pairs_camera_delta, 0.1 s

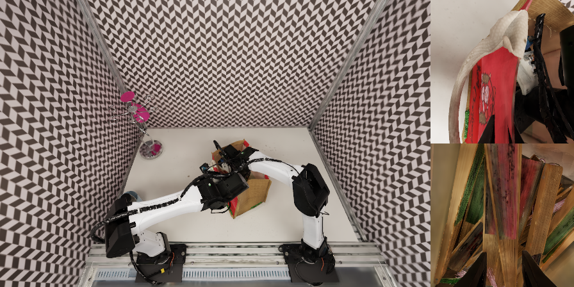R 100 189 877, -7 56 82, 65 -60 47, 38. L 34 162 746, 11 -9 99, 74 -66 -14, 12. Camera 872, -1 -64 -77

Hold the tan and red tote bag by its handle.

R: position x=-3 y=-2 z=+5 rotation rx=+1.5 ry=-0.9 rz=-1.9 grip=-1 | L: grip=-12
